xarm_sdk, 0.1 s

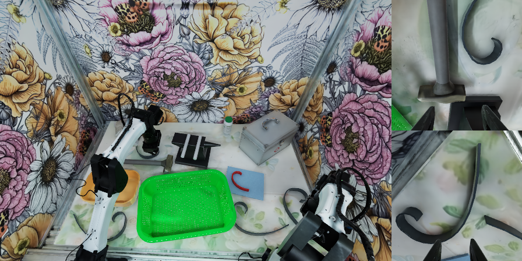R 181 -479 101, 8 -8 -99, -73 67 -11, 31. L 470 155 116, 12 -3 -99, 99 -4 12, 53. Camera -117 -58 877, 68 2 -73, 2 -100 -1
right.set_servo_cartesian([181.4, -479.1, 100.9, -173.5, -0.2, -132.6])
right.set_gripper_position(281)
left.set_servo_cartesian([470.5, 155.0, 116.4, 172.9, 1.7, 87.7])
left.set_gripper_position(481)

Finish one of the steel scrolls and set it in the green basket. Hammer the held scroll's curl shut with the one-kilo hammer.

right.set_servo_cartesian([163.3, -481.5, 90.6, -179.5, 0.5, -140.9])
right.set_gripper_position(274)
left.set_servo_cartesian([458.1, 157.7, 108.9, 176.5, 0.9, 87.8])
left.set_gripper_position(478)
